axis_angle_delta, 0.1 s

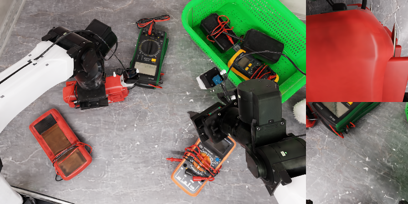R 347 -77 154, 44 48 -76, 73 -68 -1, 79. L 346 210 62, 0 1 -100, -92 -39 0, 79. Camera 153 3 750, 28 7 -96, 25 -97 0

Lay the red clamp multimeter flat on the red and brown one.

right position: 0.0 0.0 0.0; rotation: -0.10 -0.81 -0.58 0.1; gripper: 7.8
left position: 0.0 0.0 0.0; rotation: 0.96 -0.29 0.00 0.1; gripper: 7.9
